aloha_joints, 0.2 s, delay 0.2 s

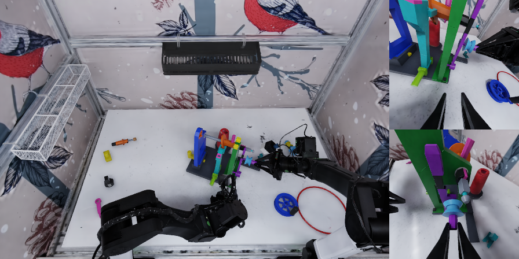R joints -2 89 46 -11 -53 -48, 337 -178 124, 36 80 -48, 91 -41 -1, 15. L joints -72 101 45 20 -42 -44, 231 -64 100, 82 -37 -43, -27 -92 27, 26. Camera -126 71 876, 65 0 -76, -1 -100 0
[-1.257, 1.766, 0.790, 0.350, -0.733, -0.770, 0.28, -0.032, 1.546, 0.795, -0.195, -0.932, -0.845, 0.16]

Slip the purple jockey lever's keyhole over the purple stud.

[-1.257, 1.766, 0.790, 0.350, -0.733, -0.770, 0.27, -0.011, 1.553, 0.790, -0.146, -0.940, -0.815, 0.10]
